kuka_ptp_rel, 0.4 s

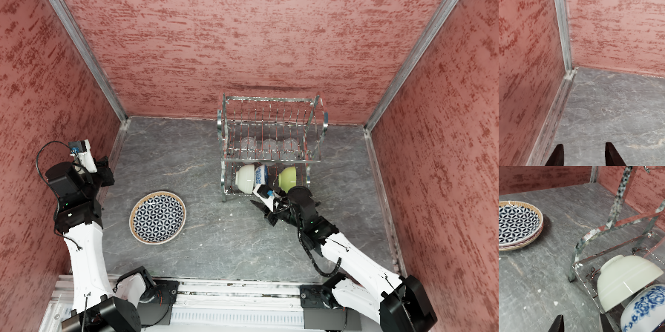R joints 36 66 35 6 -19 -15, 266 -47 196, 52 76 -39, 85 -51 13, 25. L joints 29 60 55 -19 15 7, 328 435 295, 90 19 -39, 21 -98 0, 30. Camera -81 -11 991, 51 -1 -86, 3 -100 3

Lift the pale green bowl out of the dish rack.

R: PTP_REL {A1 -5.02, A2 -2.07, A3 -1.73, A4 3.07, A5 1.21, A6 9.65}
R: GRIP(25.6)
L: GRIP(29.9)
